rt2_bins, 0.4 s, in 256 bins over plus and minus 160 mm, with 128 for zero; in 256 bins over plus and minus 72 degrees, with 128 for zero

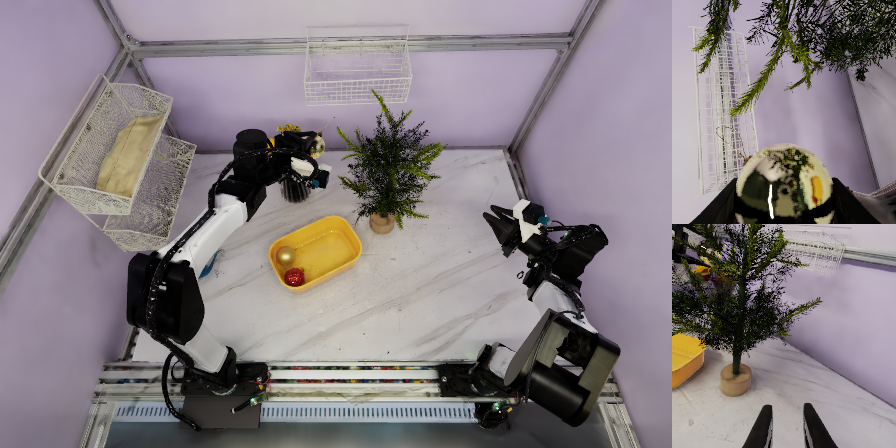R 317 -321 238, 76 65 -3, 64 -74 21, 19. L 474 95 302, 74 -62 -25, -20 15 -97, 56. Camera -128 16 908, 53 2 -85, 0 -100 -3

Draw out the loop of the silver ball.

0 127 128 129 128 128 129 201 128 128 128 128 128 128 113
